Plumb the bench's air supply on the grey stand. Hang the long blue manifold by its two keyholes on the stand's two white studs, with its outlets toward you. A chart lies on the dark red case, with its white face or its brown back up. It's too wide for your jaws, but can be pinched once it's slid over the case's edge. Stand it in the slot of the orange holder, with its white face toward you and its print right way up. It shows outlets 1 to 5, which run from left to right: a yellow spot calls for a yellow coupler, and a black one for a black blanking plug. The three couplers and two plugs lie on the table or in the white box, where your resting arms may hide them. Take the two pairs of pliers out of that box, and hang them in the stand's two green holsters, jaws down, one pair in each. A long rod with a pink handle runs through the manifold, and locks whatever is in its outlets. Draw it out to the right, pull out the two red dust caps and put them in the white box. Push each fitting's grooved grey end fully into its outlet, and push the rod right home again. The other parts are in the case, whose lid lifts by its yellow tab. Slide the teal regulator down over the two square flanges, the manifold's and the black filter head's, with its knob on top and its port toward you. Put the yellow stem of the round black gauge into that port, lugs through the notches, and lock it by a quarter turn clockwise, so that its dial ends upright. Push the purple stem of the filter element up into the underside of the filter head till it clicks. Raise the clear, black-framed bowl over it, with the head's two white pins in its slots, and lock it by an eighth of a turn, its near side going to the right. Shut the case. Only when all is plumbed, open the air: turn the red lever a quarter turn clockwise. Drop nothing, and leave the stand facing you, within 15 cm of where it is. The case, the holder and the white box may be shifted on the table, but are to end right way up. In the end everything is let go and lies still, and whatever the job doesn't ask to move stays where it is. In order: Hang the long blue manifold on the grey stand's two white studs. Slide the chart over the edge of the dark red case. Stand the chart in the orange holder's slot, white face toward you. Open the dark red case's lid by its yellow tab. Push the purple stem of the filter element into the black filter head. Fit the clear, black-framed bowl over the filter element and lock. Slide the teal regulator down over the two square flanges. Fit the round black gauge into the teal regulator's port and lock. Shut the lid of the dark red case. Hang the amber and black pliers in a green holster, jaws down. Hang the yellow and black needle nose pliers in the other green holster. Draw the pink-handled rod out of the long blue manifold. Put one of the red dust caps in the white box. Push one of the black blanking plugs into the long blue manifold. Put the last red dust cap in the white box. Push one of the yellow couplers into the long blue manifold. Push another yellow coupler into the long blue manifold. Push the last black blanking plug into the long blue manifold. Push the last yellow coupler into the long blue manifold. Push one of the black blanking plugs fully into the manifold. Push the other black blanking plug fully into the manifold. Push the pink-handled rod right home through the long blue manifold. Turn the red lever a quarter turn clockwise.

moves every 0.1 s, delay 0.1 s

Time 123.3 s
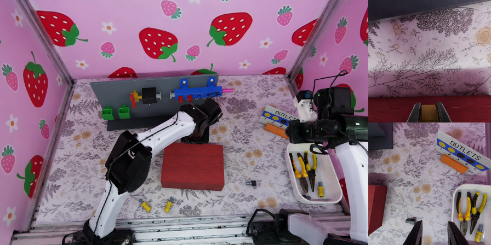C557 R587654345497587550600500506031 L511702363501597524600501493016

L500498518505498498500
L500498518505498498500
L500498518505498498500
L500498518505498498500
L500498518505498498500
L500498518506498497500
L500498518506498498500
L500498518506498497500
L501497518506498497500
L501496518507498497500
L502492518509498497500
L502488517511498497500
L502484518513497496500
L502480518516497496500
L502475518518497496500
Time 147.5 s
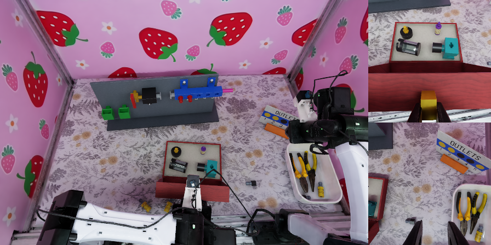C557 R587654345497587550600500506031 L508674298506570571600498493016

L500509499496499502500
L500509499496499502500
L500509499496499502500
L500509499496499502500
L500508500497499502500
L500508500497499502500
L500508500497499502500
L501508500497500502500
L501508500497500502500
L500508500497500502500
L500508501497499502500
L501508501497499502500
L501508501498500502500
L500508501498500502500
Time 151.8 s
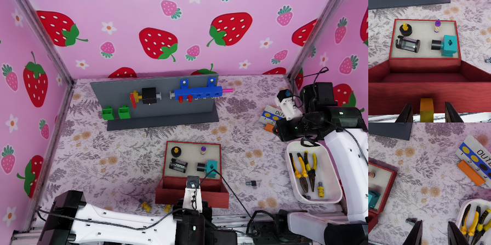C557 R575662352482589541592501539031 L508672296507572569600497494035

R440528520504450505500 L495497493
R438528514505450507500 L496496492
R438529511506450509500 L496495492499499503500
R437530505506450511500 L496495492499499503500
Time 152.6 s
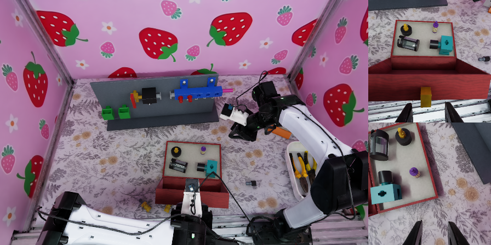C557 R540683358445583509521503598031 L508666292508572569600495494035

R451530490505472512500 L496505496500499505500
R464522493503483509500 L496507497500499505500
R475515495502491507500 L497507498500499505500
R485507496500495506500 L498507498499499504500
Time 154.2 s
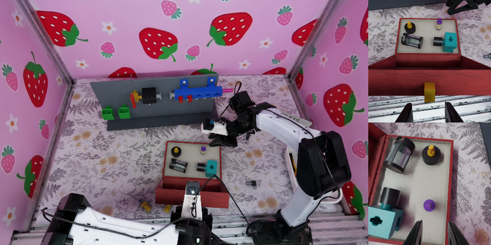C557 R526693355436577498496500600031 L507668291504573568600499494035

hold
hold
hold
hold
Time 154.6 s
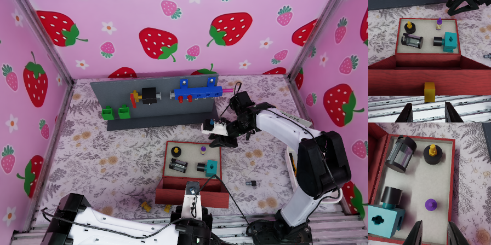C557 R526693355436577497496500600031 L507668291504573568600499494035

R496506499
R492512497
R492513497
R491515498
R492513502
R492514503
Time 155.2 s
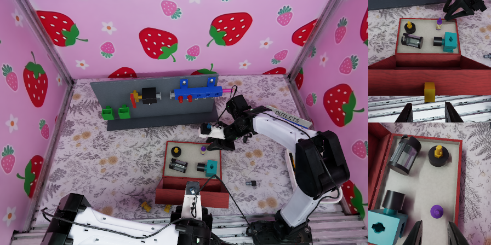C557 R524696352436577495494501600031 L507668291504573568600499494035

R494512503
R495510504501503500500
R496510505501503499500
R496511504501503499500
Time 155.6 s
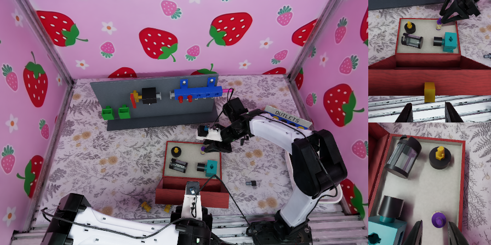C557 R521699352435576496494501600031 L507668291504573568600499494035

R495512504
R496511503
R498508505501503499500
R500506505501503499500
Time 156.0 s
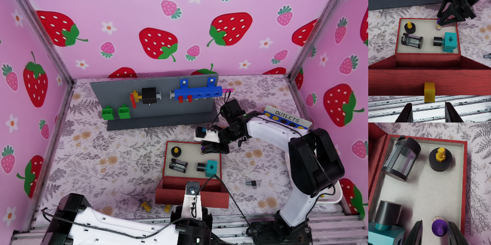C557 R519701352435576495494501600031 L507668291504573568600499494035

R502505505501502498500
R502505504501502498500
R502505504501502498500
R502504503
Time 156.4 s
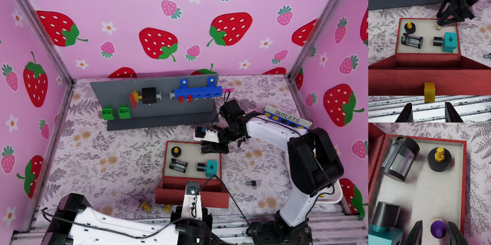C557 R519701352435576496495501600031 L507668291504573568600499494035

R501503502
R501502501
hold
hold
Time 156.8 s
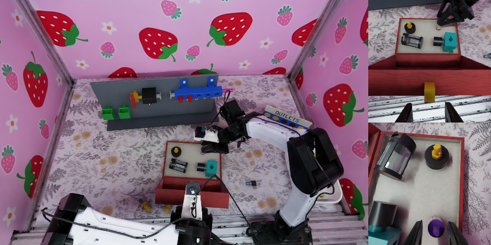C557 R520702353436577497496500600031 L507668291504573568600500494035

hold
hold
R500500500500500500468
R500500500500500500468
R500500500500500500488
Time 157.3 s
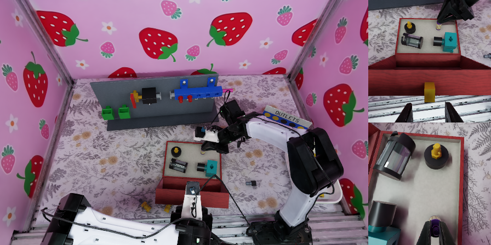C557 R520702353436577498496500600009 L507668291504573568600500494035

R500500500500500500494
R500500500500500500494
R500500500500500500494
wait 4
R500496500 L502498506503503499500
R500492500 L503496513505506499500
R500480500 L506493525510513499500
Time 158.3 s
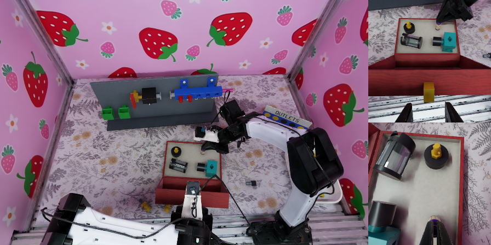C557 R520702353436577498496500600007 L507667291507572569600498492035

R500468499 L507492536514519501500
R501454501501500501494 L510492541516522501500
R502444502502501502494 L515490539517524500500
R512437503502505510494 L520490536518524500500
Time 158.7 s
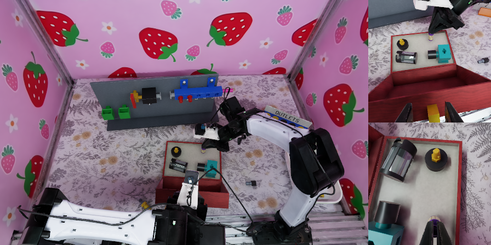C557 R520695353437577497496501600007 L506665302520565573597500474035

R523434505501508517494 L522490534518524500500
R533437504500511524494 L524491535518524500500
R536439503500511529494 L525492536518525499500
R525452496500507526494 L527492536517528498500
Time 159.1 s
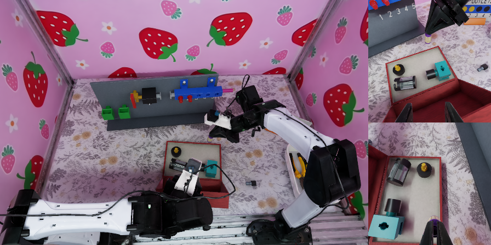C557 R530679358425566507509499600007 L507665313533555577589508456035

R514461494502503521494 L530492537517530497500
R503471495503500515494 L533493543518533496500
R498477495503498510494 L536494548520535495500
R497481496503498507494 L538498551519534495505
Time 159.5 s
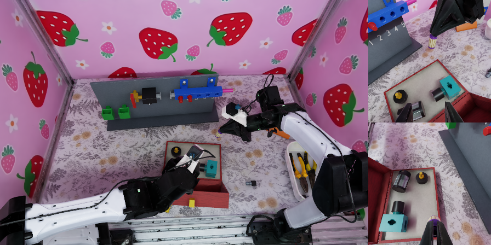C557 R534673357417555510513502599007 L509667330548547574577517439035

R498483497503499506494 L541502551518533495505
R499484497503499505494 L544502540515527494500
R499485498503499504494 L544498530513522493500
R500487498503499503494 L541487517511516491500
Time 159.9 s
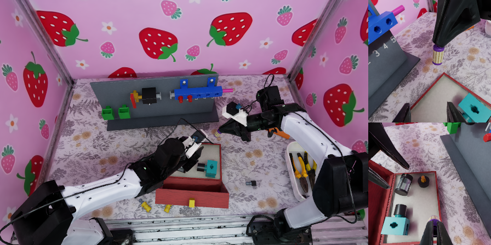C557 R533671356415552509512502599007 L515677346561544566563524426040

R500491499502500502494 L534478512510511489500
R500495500 L522477507508507490500
R500498500 L515482504506505492500
L511487503504504493500
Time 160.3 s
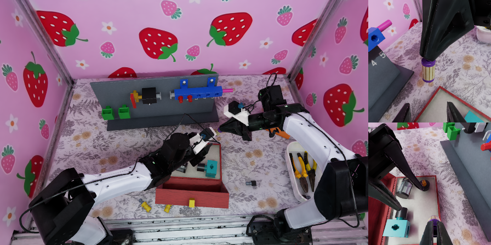C557 R533669356414551510512500599007 L522674348567538564559526423040

L510489502503504494500
L509490502503503494500
L509491503503503495500
L507492503503502495500
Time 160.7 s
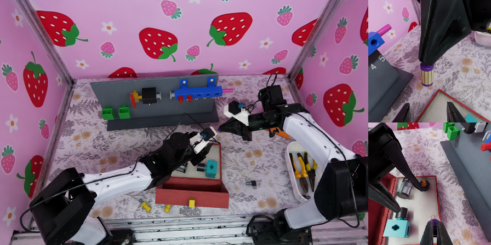C557 R533669356414550510512501599007 L523673348569536563558525422040

L505492502502502496500
L502493502502501497500
L500496501
hold
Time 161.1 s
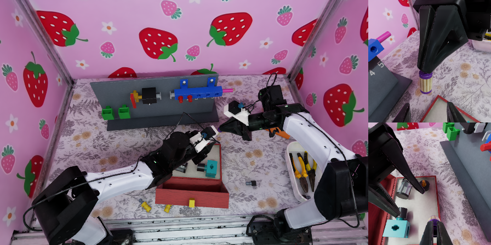C557 R533669356414550510512500599007 L524671349571532562557525422040

hold
L499502500
L499502500
L499502500
L499502500
L499502500
L499502500
L499502500
L499502500
L501503501
L502504503
L507506507
